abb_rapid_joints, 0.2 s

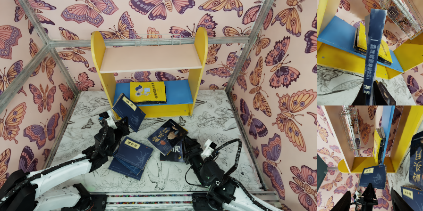R joints 55 17 8 9 34 89, 208 -166 222, 93 37 2, 1 1 -100, 59. L joints -41 67 31 26 -25 -42, 329 116 223, 95 -26 -17, -11 -78 61, 10. Camera -130 -55 882, 64 0 -77, -1 -100 -1
T_ROB_R: MoveAbsJ [55.3,16.7,8.4,9.4,33.8,89.2], vmax, fine, tool0;
T_ROB_R: g_MoveTo 59.2;
T_ROB_L: MoveAbsJ [-40.5,67.1,30.8,25.7,-24.5,-42.3], vmax, fine, tool0;
T_ROB_L: g_MoveTo 10.1;

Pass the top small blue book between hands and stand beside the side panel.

T_ROB_R: MoveAbsJ [55.1,16.7,9.4,7.9,35.0,89.7], vmax, fine, tool0;
T_ROB_R: g_MoveTo 59.6;
T_ROB_L: MoveAbsJ [-39.5,65.3,32.9,23.8,-30.5,-30.0], vmax, fine, tool0;
T_ROB_L: g_MoveTo 0.0;
